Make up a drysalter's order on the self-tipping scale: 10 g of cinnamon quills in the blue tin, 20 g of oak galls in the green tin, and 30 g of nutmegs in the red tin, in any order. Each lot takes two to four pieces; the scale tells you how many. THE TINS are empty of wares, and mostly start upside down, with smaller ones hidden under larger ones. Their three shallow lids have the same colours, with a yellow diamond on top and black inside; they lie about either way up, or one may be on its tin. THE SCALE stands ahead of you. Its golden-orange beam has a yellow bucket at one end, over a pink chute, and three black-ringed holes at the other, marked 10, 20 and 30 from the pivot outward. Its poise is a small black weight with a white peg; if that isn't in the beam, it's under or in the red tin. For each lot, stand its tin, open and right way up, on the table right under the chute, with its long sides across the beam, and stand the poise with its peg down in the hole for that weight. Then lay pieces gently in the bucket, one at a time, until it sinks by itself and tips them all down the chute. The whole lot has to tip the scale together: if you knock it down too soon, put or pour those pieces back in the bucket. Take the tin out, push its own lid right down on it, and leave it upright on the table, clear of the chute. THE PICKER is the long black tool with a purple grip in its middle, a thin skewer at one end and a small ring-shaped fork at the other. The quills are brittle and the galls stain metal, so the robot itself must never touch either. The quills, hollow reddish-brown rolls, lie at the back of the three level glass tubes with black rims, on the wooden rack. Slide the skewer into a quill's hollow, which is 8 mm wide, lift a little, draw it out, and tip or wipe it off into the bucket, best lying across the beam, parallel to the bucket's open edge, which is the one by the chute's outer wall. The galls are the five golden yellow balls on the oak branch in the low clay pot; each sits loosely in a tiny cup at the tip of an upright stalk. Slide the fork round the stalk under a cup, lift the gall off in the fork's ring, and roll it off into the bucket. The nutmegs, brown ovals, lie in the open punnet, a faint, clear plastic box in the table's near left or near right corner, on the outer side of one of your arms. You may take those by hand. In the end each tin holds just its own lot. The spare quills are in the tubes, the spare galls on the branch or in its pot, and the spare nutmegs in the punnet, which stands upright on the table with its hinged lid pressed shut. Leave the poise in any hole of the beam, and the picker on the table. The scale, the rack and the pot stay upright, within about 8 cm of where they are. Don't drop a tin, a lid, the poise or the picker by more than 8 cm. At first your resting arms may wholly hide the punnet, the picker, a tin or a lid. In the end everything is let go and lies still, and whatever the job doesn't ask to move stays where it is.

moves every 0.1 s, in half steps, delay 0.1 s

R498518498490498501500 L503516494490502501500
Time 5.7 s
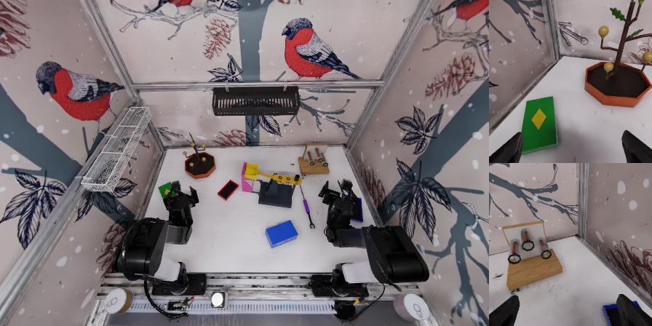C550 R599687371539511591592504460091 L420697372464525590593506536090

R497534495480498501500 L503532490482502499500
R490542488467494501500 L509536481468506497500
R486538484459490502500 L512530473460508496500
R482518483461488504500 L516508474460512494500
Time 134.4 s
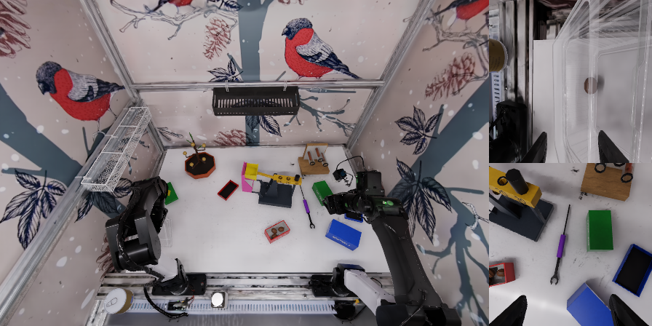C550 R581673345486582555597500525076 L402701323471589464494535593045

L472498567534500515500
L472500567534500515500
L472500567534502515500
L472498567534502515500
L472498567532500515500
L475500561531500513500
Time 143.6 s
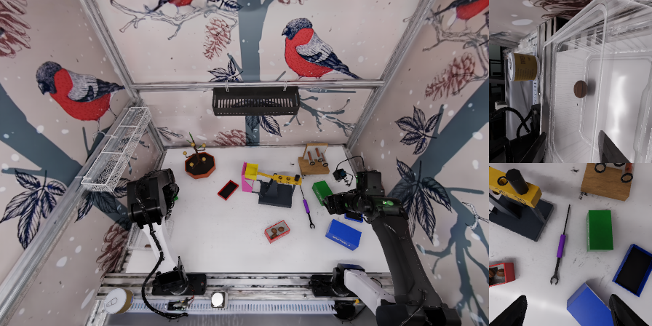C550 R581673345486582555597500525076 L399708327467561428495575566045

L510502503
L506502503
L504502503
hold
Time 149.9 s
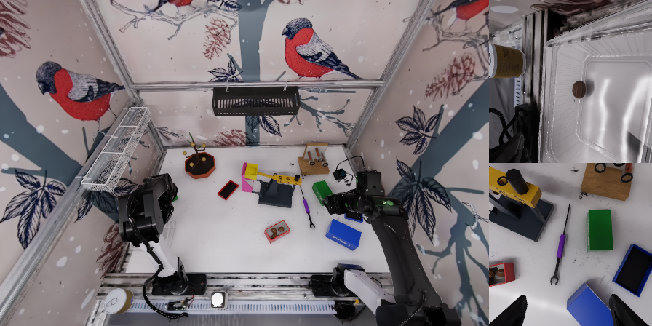C550 R581673345486582555597500525076 L401707323465575445494557582089

L499516518512498500500
L500512512508498499500
L499508508
L499504504
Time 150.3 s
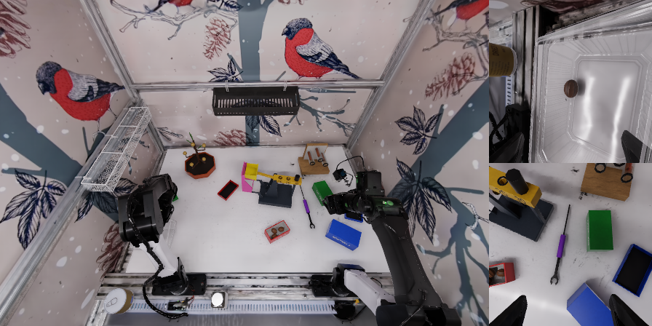C550 R581673345486582555597500525076 L401708325466578447494554584089

L499502504
L500502502
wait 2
L502498498498500502500
L503494494494500501500
L505486495486500502500
L507478495478500501500
L506472499473502502500
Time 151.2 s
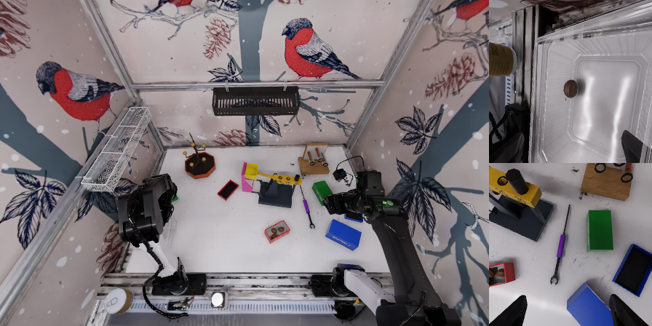C550 R581673345486582555597500525076 L401708326466577446493555583089

L506470501471502502500
L504468501474502500500
L502468502476502500500
L499470504482502501500
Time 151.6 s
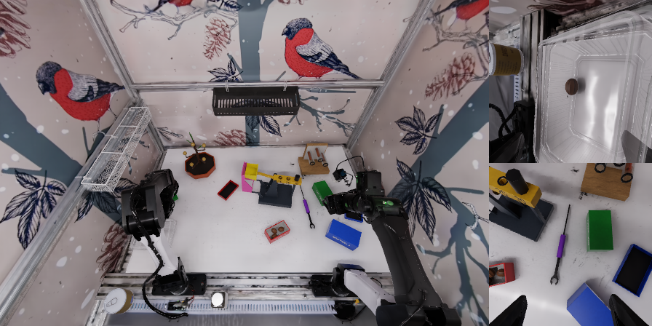C550 R581673345486582555597500525076 L402705329467574442494560580089

L501474506484502502500
L501476508490502503500
L501478510492502503500
L501480506492502503500
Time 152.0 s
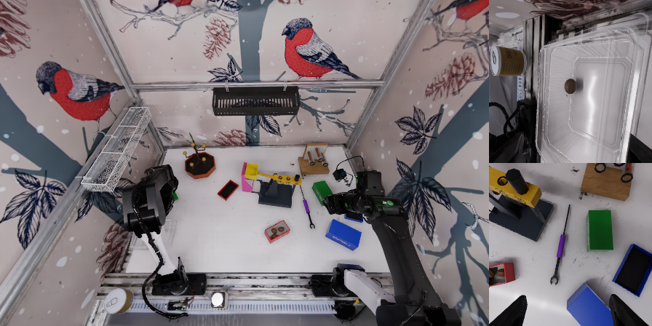C550 R581673345486582555597500525076 L401703332466574442494560580089

L502484502492502503500
L503488496490502503500
L503492494488502502500
L503492494488502502500
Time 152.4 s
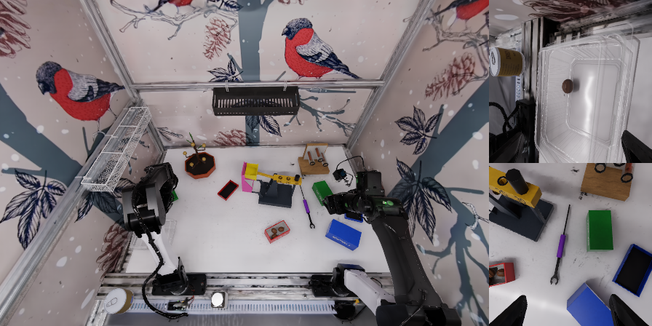C550 R581673345486582555597500525076 L401702333466575443494559581089

L501492494490502503500
L501492492490502503500
L501490492490502503500
L501492494490502503500
